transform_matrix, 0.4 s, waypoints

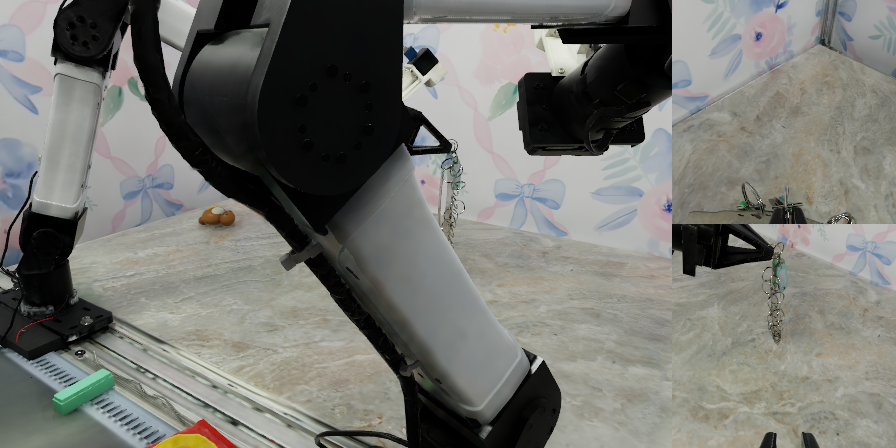R 260 -258 267, 66 59 -47, 66 -75 -1, 11. L 430 -66 218, 65 -66 -37, -71 -70 0, 2. Camera -304 -423 361, 76 57 -31, 60 -80 -1
right matrix: 0.357 0.660 0.661 0.260 0.304 -0.751 0.586 -0.258 0.883 -0.008 -0.469 0.267; gripper: 0.011
left matrix: 0.260 -0.712 0.652 0.430 -0.260 -0.702 -0.663 -0.066 0.930 0.003 -0.367 0.218; gripper: 0.002

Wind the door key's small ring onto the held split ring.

right matrix: 0.353 0.665 0.658 0.260 0.301 -0.747 0.593 -0.258 0.886 -0.011 -0.464 0.267
left matrix: 0.257 -0.713 0.652 0.430 -0.256 -0.701 -0.666 -0.066 0.932 0.004 -0.363 0.219; gripper: 0.000
